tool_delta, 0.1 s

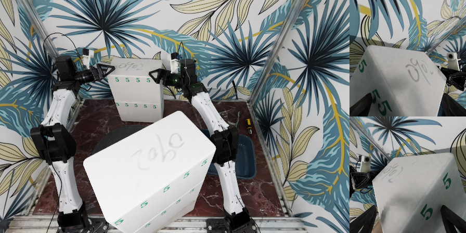R -73 538 693, -80 19 56, 55 58 59, 94. L -301 527 713, 81 10 58, 50 -64 -59, 94. Camera 877, 1 78 63, 100 -2 0

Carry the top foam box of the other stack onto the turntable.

R516452484511503494500 L499538505493497505500
